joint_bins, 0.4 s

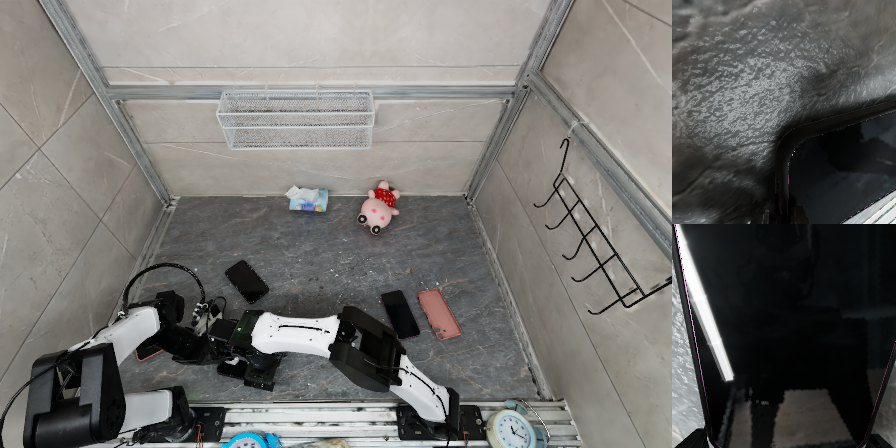R joints 74 129 102 -64 0 -6, 119 106 23, -1 -1 -100, 98 -18 -1, 72. L joints 10 75 31 -56 28 23, 143 252 22, -8 -49 -87, -15 -86 49, 13. Camera -117 -57 888, 64 -1 -77, -1 -100 0

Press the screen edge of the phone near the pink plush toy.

128 128 128 128 128 128 200 128 129 126 131 126 128 37
